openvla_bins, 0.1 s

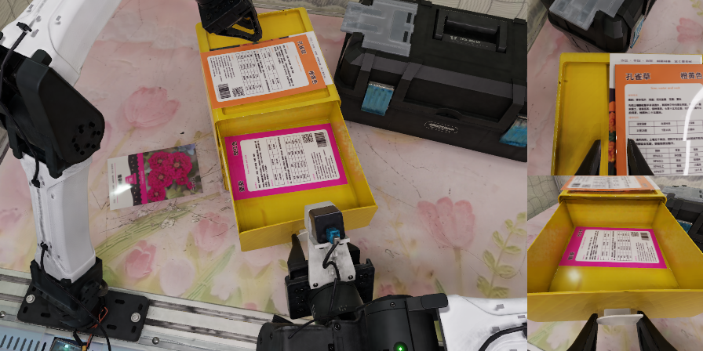R 62 86 582, -18 -58 80, 98 -19 9, 38. L -18 -224 672, 54 31 78, 22 85 -48, 25. Camera 744, 1 -48 -88

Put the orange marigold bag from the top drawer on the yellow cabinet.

128 128 128 128 128 128 75 128 128 128 128 129 127 73
